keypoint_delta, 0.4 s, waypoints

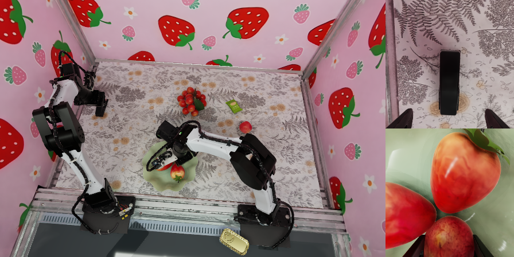R -61 907 344, -18 98 8, -54 -17 83, 51. L -443 877 599, 2 95 32, 100 0 -7, 79. Camera 959, 1 88 47, 100 -1 0

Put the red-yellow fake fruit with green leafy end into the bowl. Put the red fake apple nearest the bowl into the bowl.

R500501500526507462478493536 L500500500504500499495500500
